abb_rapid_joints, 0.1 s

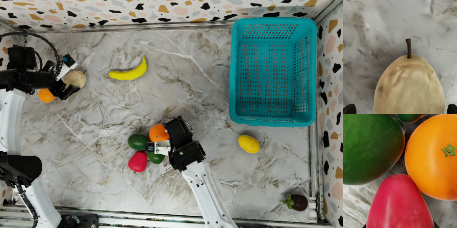R joints 28 109 72 -45 -15 -60, 307 -89 40, 0 30 -95, 100 0 0, 49. L joints 6 150 142 -70 13 53, 548 324 47, 22 -22 -95, -74 -67 -2, 93. Camera 361 -167 854, 7 12 -99, 1 -99 -12
T_ROB_R: MoveAbsJ [28.2,108.8,72.2,-44.7,-15.3,-60.4], vmax, fine, tool0;
T_ROB_R: g_MoveTo 48.8;
T_ROB_L: MoveAbsJ [5.9,149.8,141.5,-70.0,13.4,53.0], vmax, fine, tool0;
T_ROB_L: g_MoveTo 92.6;

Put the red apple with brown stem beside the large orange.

T_ROB_R: MoveAbsJ [28.6,109.7,70.5,-42.3,-15.0,-59.5], vmax, fine, tool0;
T_ROB_R: g_MoveTo 37.9;
T_ROB_L: MoveAbsJ [5.2,151.5,140.7,-69.1,13.1,52.4], vmax, fine, tool0;
T_ROB_L: g_MoveTo 93.8;
